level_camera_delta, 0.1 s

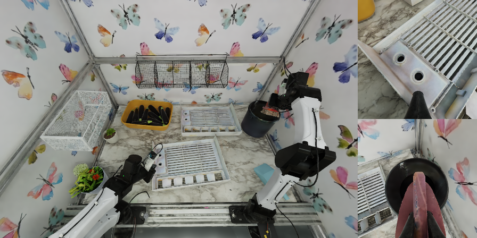R 517 513 523, 27 78 57, 92 -4 -38, 17. L -135 731 266, 46 69 56, 78 0 -63, 0. Camera 802, 0 77 63, 100 0 0

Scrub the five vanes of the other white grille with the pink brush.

R510522530499495505483 L497506496497499502500
